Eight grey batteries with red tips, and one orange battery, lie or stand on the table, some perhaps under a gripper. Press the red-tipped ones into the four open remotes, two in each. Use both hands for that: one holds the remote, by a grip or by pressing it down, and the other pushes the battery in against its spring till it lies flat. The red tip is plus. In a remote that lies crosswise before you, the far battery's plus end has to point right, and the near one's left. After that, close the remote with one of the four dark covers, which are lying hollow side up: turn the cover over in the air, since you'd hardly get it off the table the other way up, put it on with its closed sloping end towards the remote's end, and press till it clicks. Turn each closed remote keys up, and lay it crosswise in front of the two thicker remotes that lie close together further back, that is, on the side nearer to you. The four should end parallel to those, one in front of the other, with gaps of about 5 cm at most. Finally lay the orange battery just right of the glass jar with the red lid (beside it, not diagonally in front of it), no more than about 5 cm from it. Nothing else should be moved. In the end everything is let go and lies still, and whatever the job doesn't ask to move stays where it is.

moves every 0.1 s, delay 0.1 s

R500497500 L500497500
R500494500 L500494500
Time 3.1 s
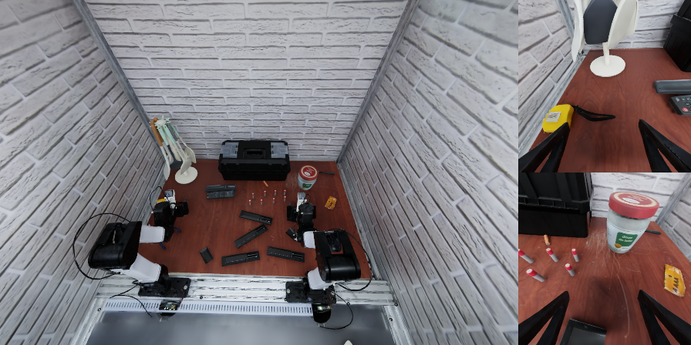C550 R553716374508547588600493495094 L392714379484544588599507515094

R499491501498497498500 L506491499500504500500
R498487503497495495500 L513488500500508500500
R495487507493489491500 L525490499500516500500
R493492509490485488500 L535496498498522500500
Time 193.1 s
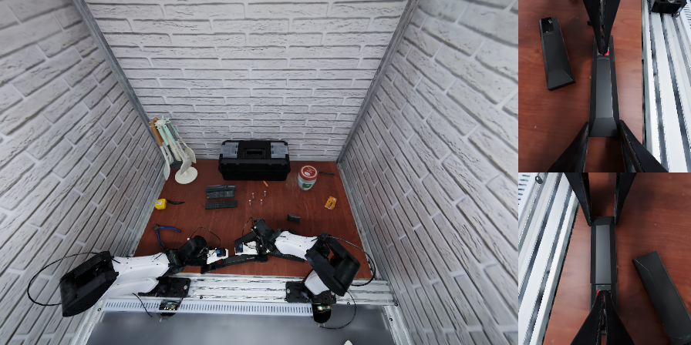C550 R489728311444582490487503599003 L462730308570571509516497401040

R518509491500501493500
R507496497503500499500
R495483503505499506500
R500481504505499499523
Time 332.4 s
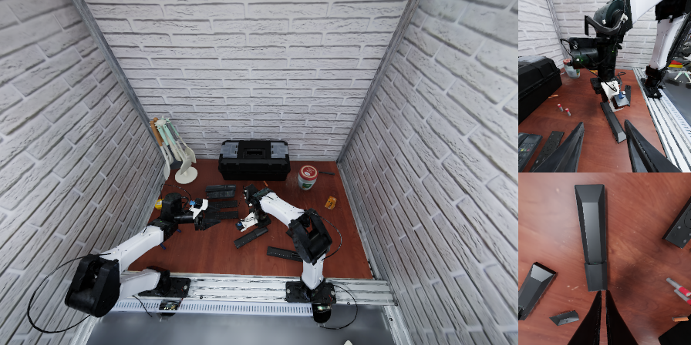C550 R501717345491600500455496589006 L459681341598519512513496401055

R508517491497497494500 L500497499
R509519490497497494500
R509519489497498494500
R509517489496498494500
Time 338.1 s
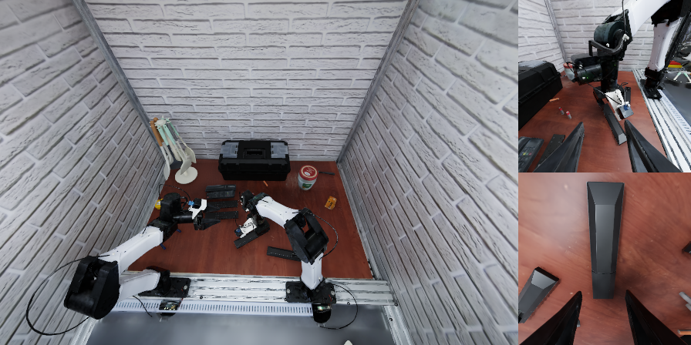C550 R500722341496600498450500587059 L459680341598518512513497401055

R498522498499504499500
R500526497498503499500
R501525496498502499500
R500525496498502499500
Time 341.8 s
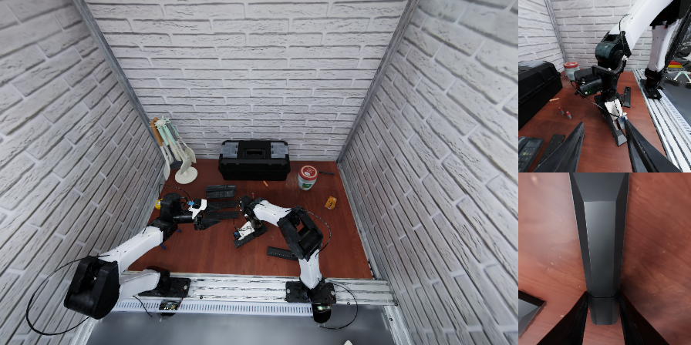C550 R498731341496600499453499588040 L459680341598518512513497401056

R502487497
R502479498
R502466497498500503490
R499452500499501507490
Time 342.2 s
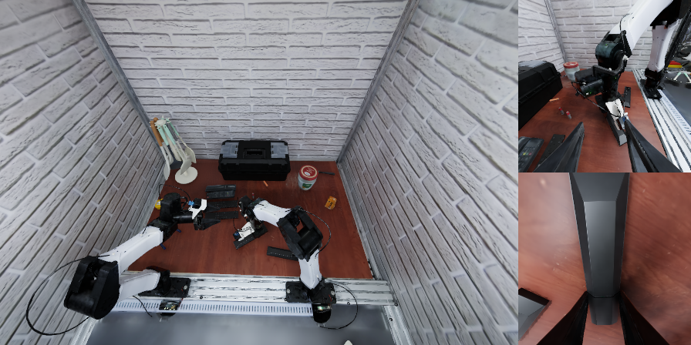C550 R499730339498600496453502588040 L459680341598518512513497401056

R494448502500504516490
R492449502501506522490
R492455501500508526490
R492463498499508528490
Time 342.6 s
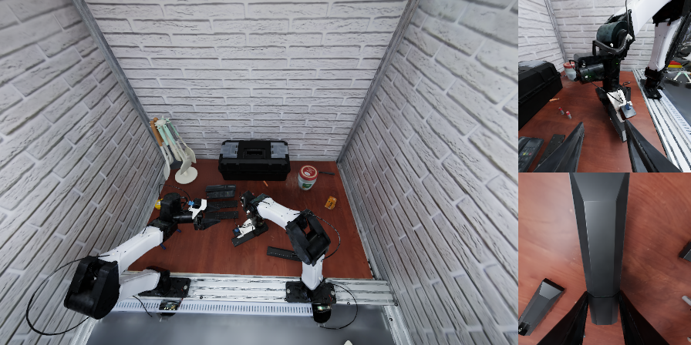C550 R498720338487599494456499590040 L459680341598518512513497401056

R489466498498508529490
R486465500499508531490
R484461502501509532490
R483459503501509533490
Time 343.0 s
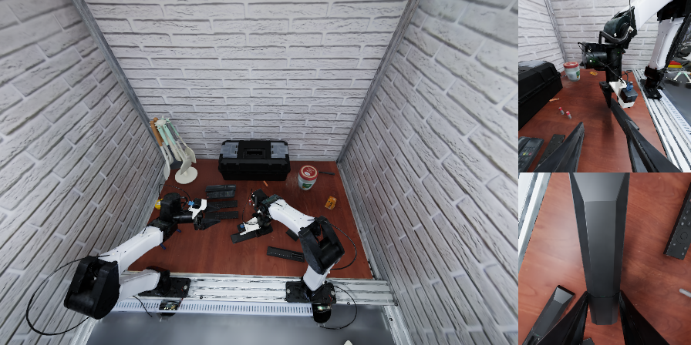C550 R498715335465593491466496594040 L459680341598518512513497401056

R483458503502508533490
R483457505502508533490
R483457504502508533490
R484456504502508534490
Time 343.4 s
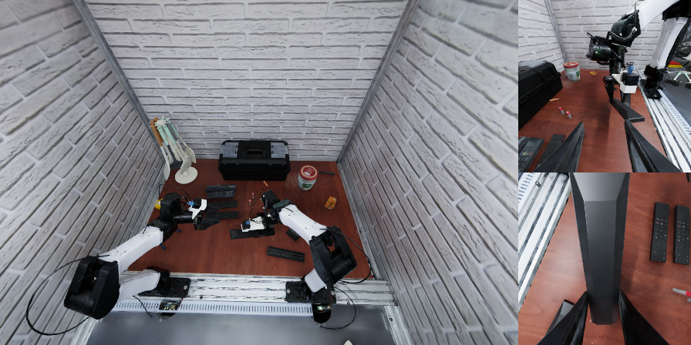C550 R496709332442581492478494597040 L459680341598518512513497401056

R484454505503509534490 L503495498500503499514
R485452505503509534490 L506491495500506497514
R484450506504508534490 L513481488500514494508
R485449507505508535490 L519471483500520490500
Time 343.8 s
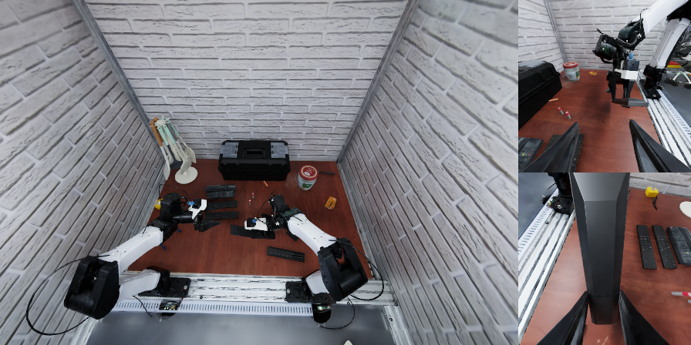C550 R494704330423564496490494599040 L460680341598517510511496401069

R486448508505508535490 L524462480501524487500
R488446508506508535490 L526458477502526486500
R488443509507508535490 L526463479503522488500
R489440509508509534490 L526468483503517490500
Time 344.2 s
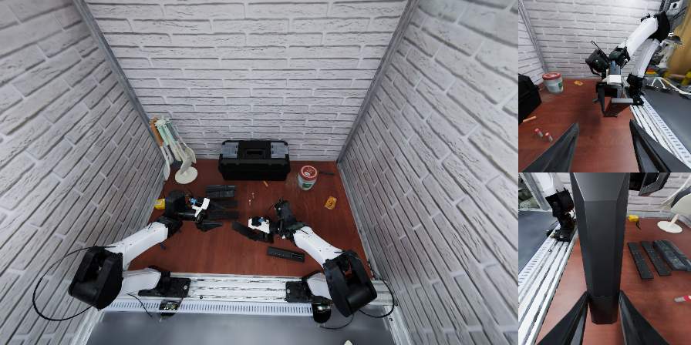C550 R492699328409542503503499600040 L466673336599507490491493401069

R490438509509509534490 L521476488504511493500
R491435508510509534490 L517481494504506495500
R491432506511509535490 L510485498504503497500
R491433506511510534490 L507488501503501498500
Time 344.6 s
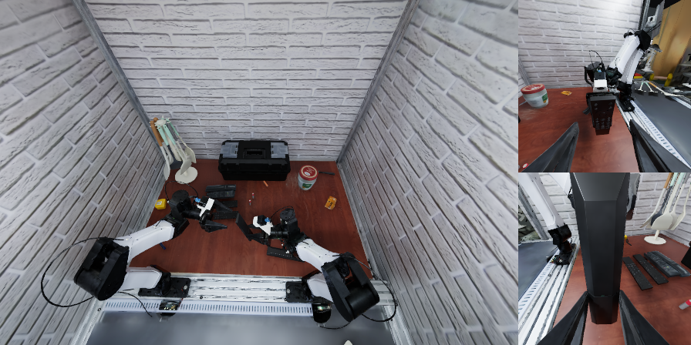C550 R489694327403519512513507599040 L472669332598502479479494402069

R489439509512510529490 L505491502502500498500
R489442510513509523490 L504492502
R491446512515508519490 L504492502
R493453512514508515490 L504494502
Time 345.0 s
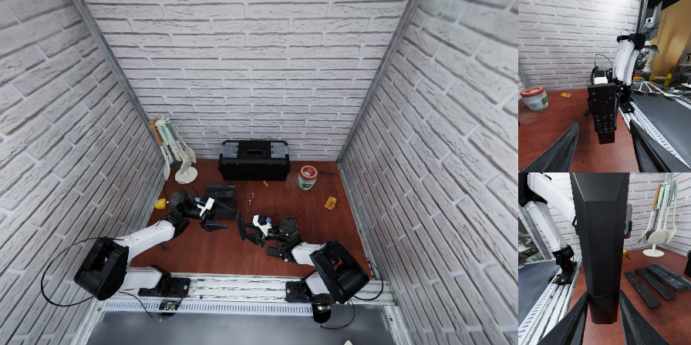C550 R484687326401502516516512598040 L472667331598501478478495402069

R494460513513507513490 L504495502
R494463513512507511490 L502496502
R494463514512506510490 L501498502
R494464513512506509490
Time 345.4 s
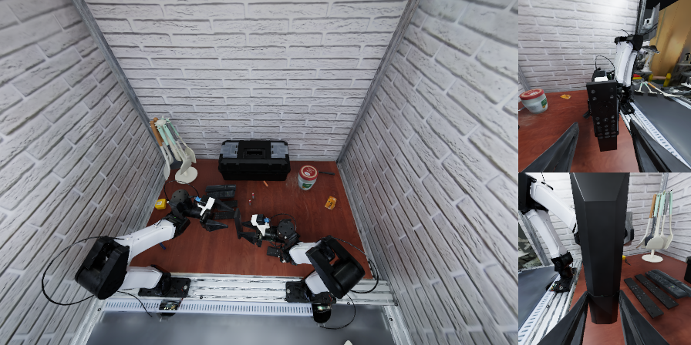C550 R481685327402497518517512598040 L473666331597500478478497403069

R495465513512506509490
R498468512512505508490
R500470511511505508490
R501469511512505508490
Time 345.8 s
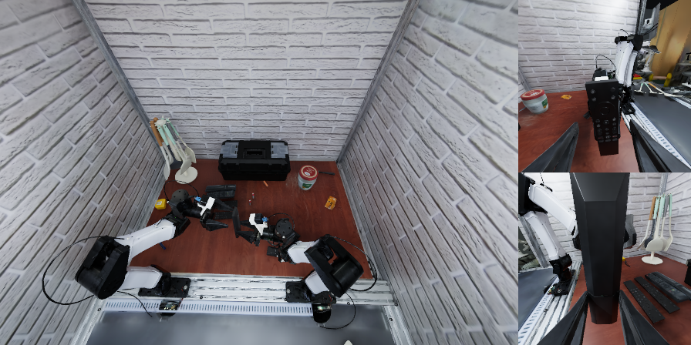C550 R480684327402496518517512598040 L473666332598500478478497403069

R501468511512505508490
R501468510512505508490
R502471508511504507490
R503478505509503505490
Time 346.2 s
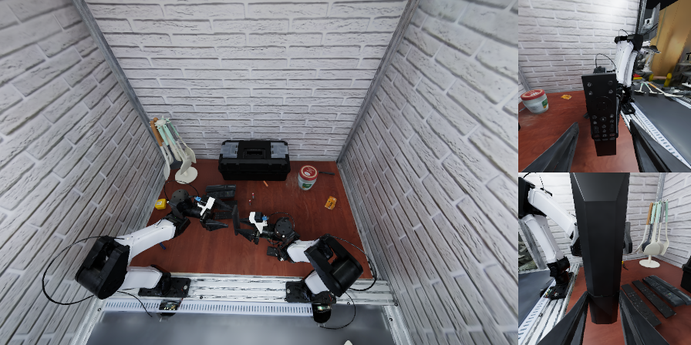C550 R479681329402493520519509598040 L473666332598500478478497403069

R503485502506502504490
R502490500504501502490
R501495500
hold
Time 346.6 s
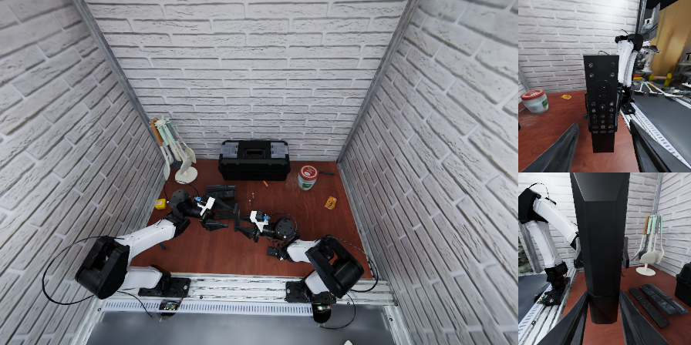C550 R480676330403488521520504598040 L473666332598500478478497403069

hold
R500504501
R500504501
R500504501
R500504501
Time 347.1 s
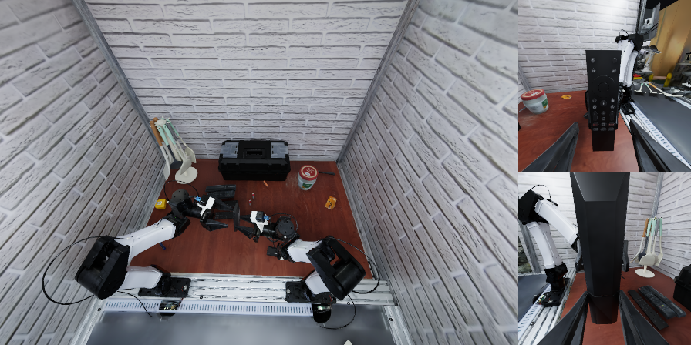C550 R480676330403487521521503598040 L473666332598500478478497403069

R500503501
hold
hold
hold
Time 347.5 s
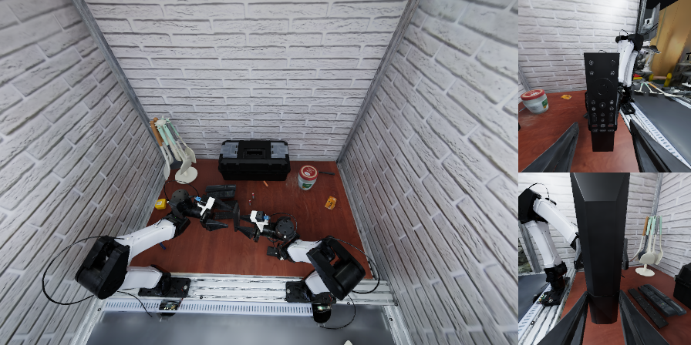C550 R480676330403488521521503598040 L473666332598500478478497403069

hold
L505499499500502500500
L509499499
L512499498501503500500
L511499497501503500500
L510499498501503499500
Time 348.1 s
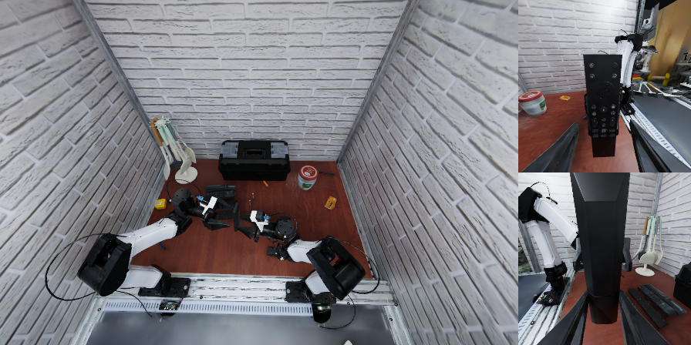C550 R480676330403488521521503598040 L475666332597500476476497403069

L510500498
L508500498
L507498498
L506496498
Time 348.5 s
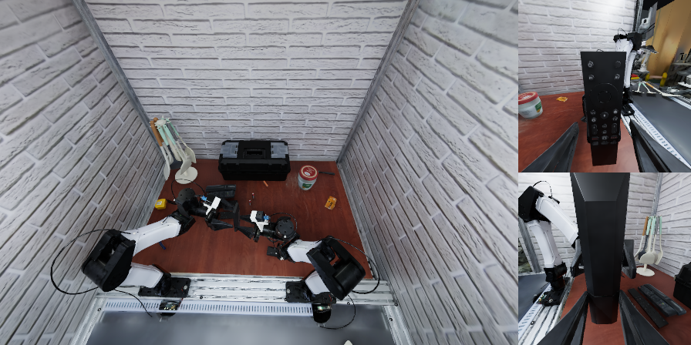C550 R480676330403488521521503598040 L478666331596500473473497404069

L505497498
L503498499
L502499499
L502499499
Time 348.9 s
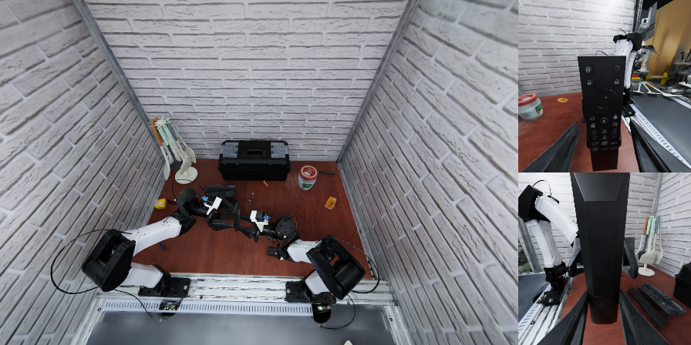C550 R480676330403488521521504598040 L479666331596500474474498404069

L501499499500501500460
L501499499500501500460
L501499499500501500478
L500500499500501500490
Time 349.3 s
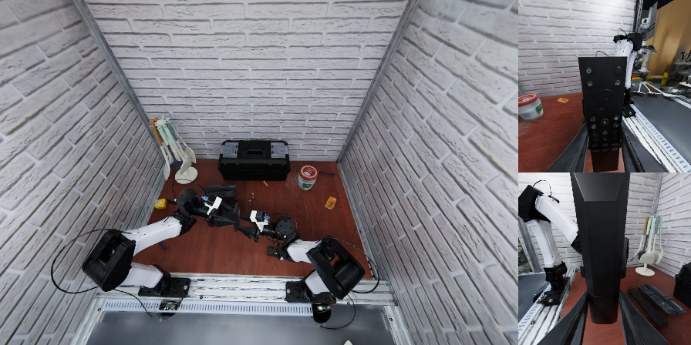C550 R480676330403488521521504598040 L479666331596500474474498404040

L500500499500501500490
L500499499500501500490
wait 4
R500500499500500500526
R500500499500500500526
R500501499500500500518
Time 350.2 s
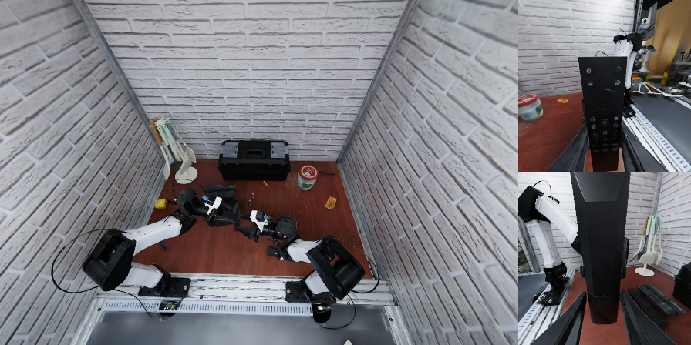C550 R480676330403488521521503598056 L479665331596500473473498404040

hold
hold
R500502500
R508503498 L492501502
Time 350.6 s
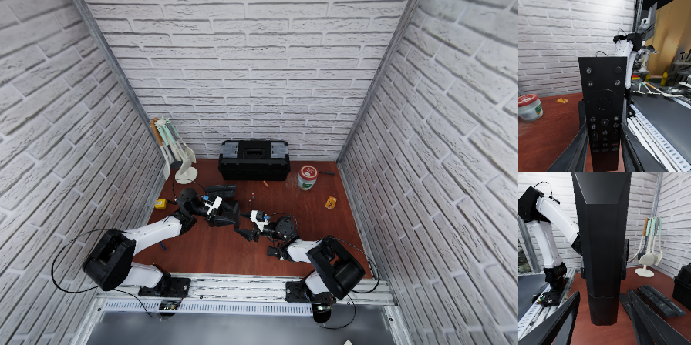C550 R480676330403487521521503598065 L479665331596500473473498404040

R516505497 L484501504
R526512502499500498500 L475505507500499504490
R532518507499500497500 L468510510501498508490
R525522516499499496477 L473514506502498511490
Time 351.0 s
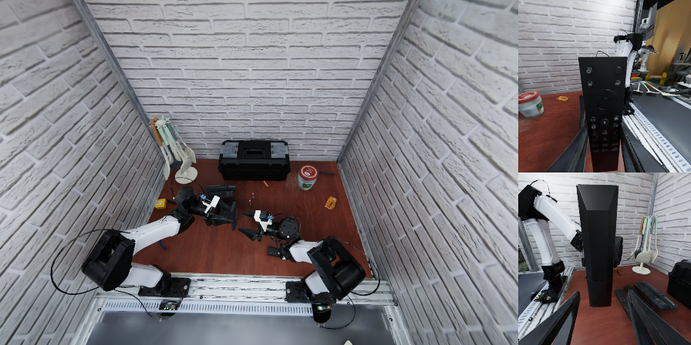C550 R485677332404488524524502597065 L475667334597502474474496403040

R514528521497497495477 L481517500503499513490
R507530524497496494487 L486528494500500516490
R504517519500496496500 L488529492498500515490
R505515520502497496500 L488532496498498516490
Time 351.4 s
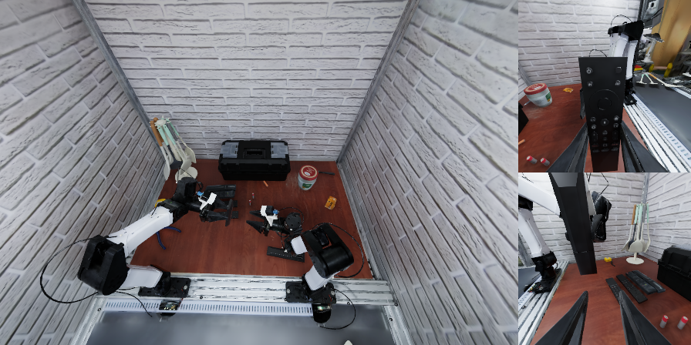C550 R491687342404495526526506596042 L471668336596513476476498403040

R505518522501497495500 L488531497498497517490
R506525530500499493500 L488529500500497518490
R505523523499499494500 L489522500501498514490
R506526523498499494500 L489522501501498514490
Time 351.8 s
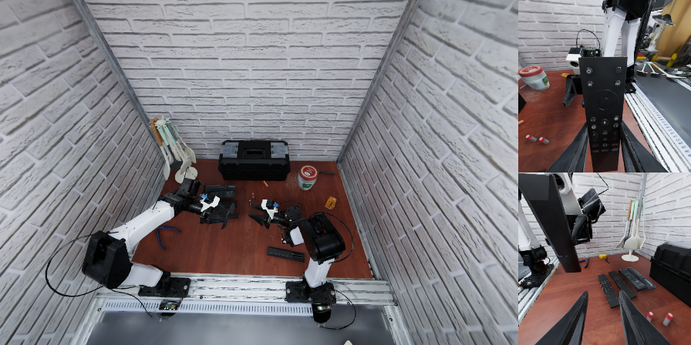C550 R492691351404498526526503596042 L470675337594528478479494402040

R506530524497498493500 L488523501500497515490
R508533531496499492500 L488524503501497517490
R507528523496499493500 L490519502501497514490
R507529522495499493500 L490520502500498514490
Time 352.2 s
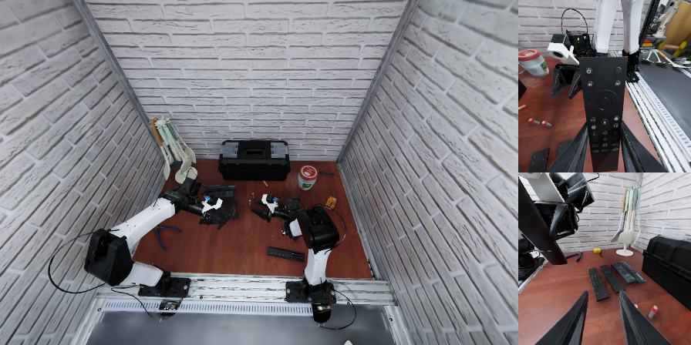C550 R494697361404503528528501596042 L468680338589541481483493402040

R508532523495499493500 L490521502500498515490
R510536530494499493500 L489523503500497517490
R509532522494499494500 L490519502500498514490
R509532521494499494500 L490519501500498514490
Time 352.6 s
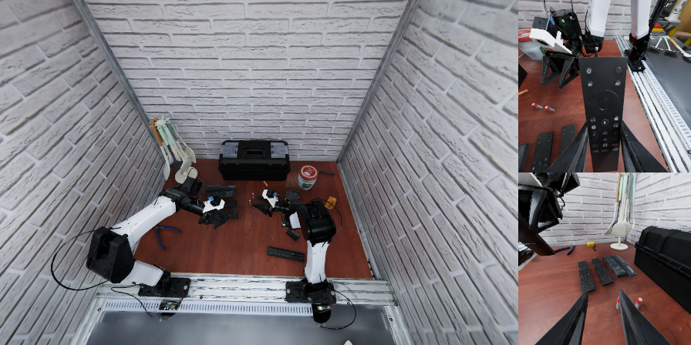C550 R497704371405509529529501596042 L465686340583554485488492401040

R509532521494498493500 L491520501500498515490
R511535527495499493500 L490522501501498517490
R510531520494499494500 L492518500500499514490
R505534518493499494500 L491519501500498515490
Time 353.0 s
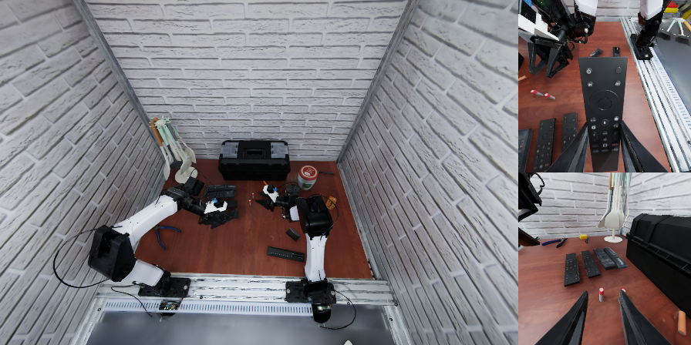C550 R500710381406514531531499595042 L464691341575565488491492401040

R500535520493498494500 L490521502500497516490
R499537527494499494500 L489523502499497518490
R500532518494499495500 L490518500499497514490
R494526508493500496500 L488522502499496517490
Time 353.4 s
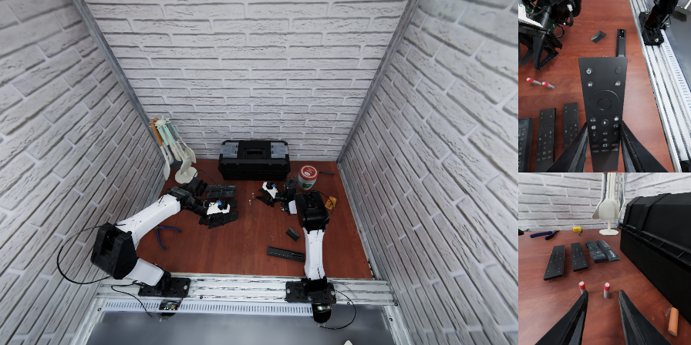C550 R500717390407520530530499595042 L462696342566575491494493400040

R487518501494500498500 L486526503500495521490
R485514501495500498500 L484532504500494526490
R483513500496499499500 L482535506500493529490
R483513500496499499500 L479535507501493530490
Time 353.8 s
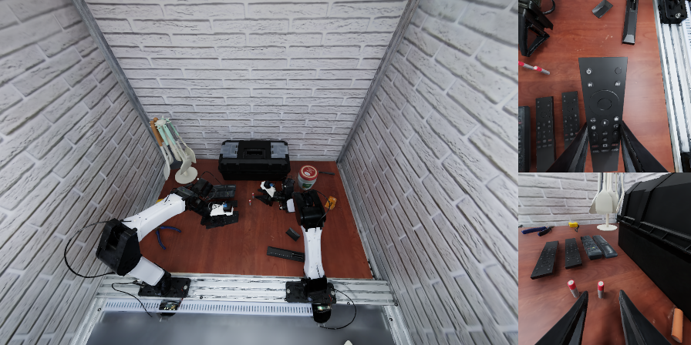C550 R497721393407522530531500595042 L460703344551586493498493400040

R484513502495500500500 L477534508501492530490
R485513502495500500500 L477536508502492530490
R487511501496500500500 L478535507502493528490
R491509500497500500500 L481528504501494522490
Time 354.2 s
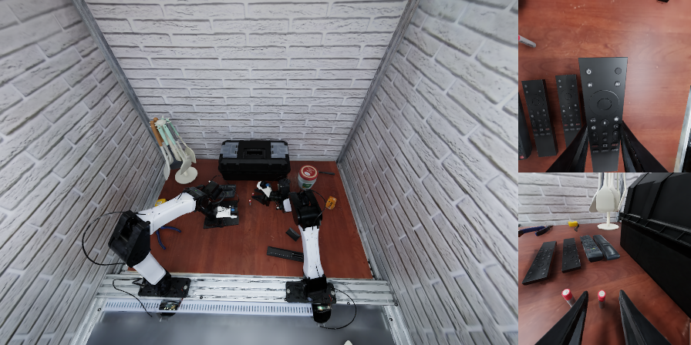C550 R492723394407523530531501595042 L457715347523597498505496400040

R494507499497500500500 L483523503501495515490
R496507498497500500500 L487519502501496510490
R496507498497500500500 L490519501501498507490
R496507497497499500500 L491520498500498506490
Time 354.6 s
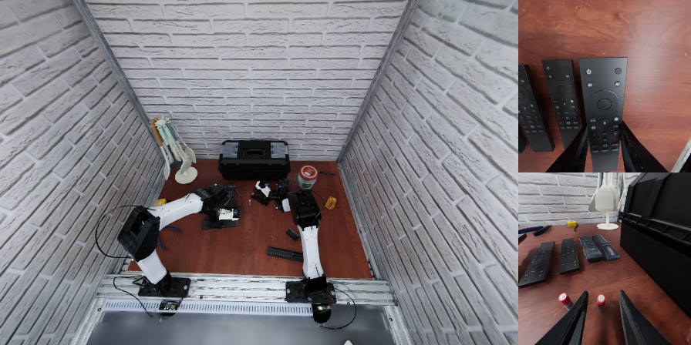C550 R492723394408523530531500595042 L455720349513599499509498400041

R496507497497499500500 L490520495498499506490
R497507497497499500500 L490518493498499505490
R499505498 L491518492498499505490
R500502499 L491518491498499504490
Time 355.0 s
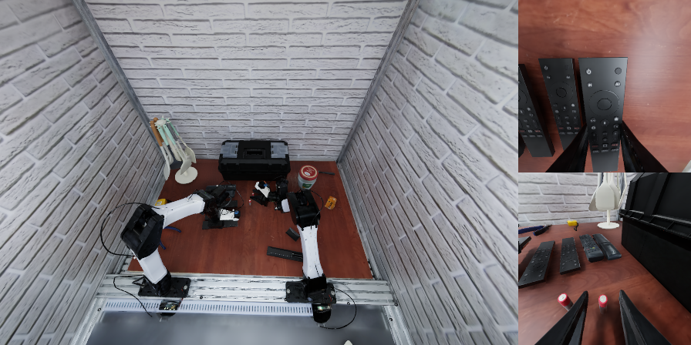C550 R491724394407524529531502595042 L455724350511599501510500400041

L491518492497499504490
L491516492497500504490
L491513492497500504490
L491511491497500504490
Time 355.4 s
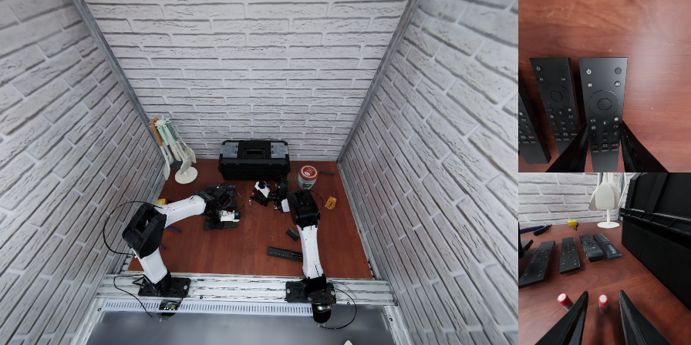C550 R491724394407524529531503595042 L455726350511599501510500400041

L490510491497500504490
L490510490497499504490
L490510490497499504490
L490509490496500505490
